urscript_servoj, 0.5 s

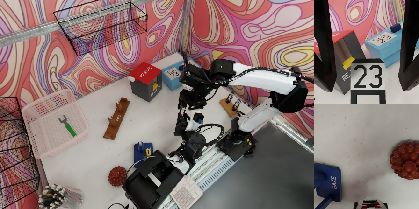R joints 41 77 77 -71 -1 70, 214 -117 207, 24 24 -94, -46 -82 -33, 50. L joints -82 105 42 61 -53 19, 200 -97 174, 89 -46 -2, -44 -83 -34, 27. Camera -49 218 805, 48 -33 -81, -59 -81 -1
servoj([0.7116, 1.3369, 1.3453, -1.2376, -0.0230, 1.2277]) # right
rq_move(118) # right
servoj([-1.4327, 1.8361, 0.7341, 1.0685, -0.9274, 0.3314]) # left
rq_move(181) # left

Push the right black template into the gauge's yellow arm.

servoj([0.7148, 1.3438, 1.3274, -1.2136, -0.0032, 1.2424]) # right
rq_move(115) # right
rq_move(255) # left
